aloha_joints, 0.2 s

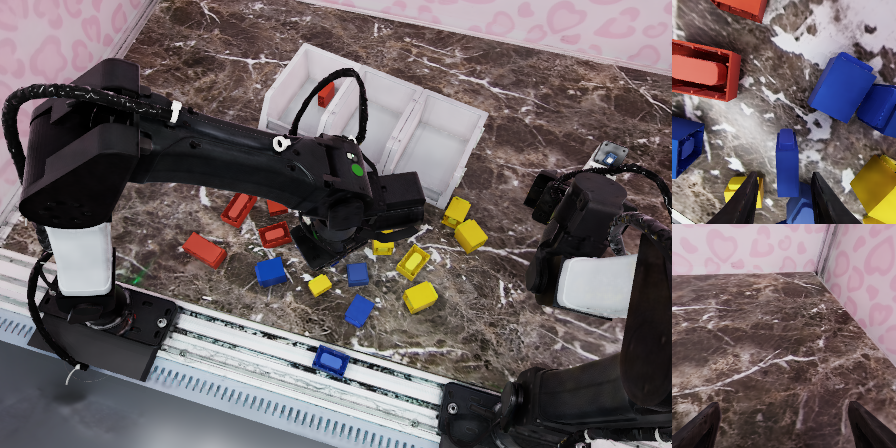R joints 1 89 18 47 18 1, 367 -350 84, 87 -30 -40, -28 -95 11, 91. L joints -64 112 77 -57 -10 -111, 176 10 45, 12 11 -99, 73 -68 1, 37. Camera -93 -75 714, 42 11 -90, 27 -96 1
[-1.114, 1.947, 1.337, -1.003, -0.166, -1.935, 0.41, 0.020, 1.550, 0.317, 0.822, 0.322, 0.012, 1.00]

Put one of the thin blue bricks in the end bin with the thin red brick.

[-1.103, 1.996, 1.314, -0.948, -0.164, -1.944, 0.42, 0.020, 1.550, 0.317, 0.822, 0.322, 0.012, 1.00]
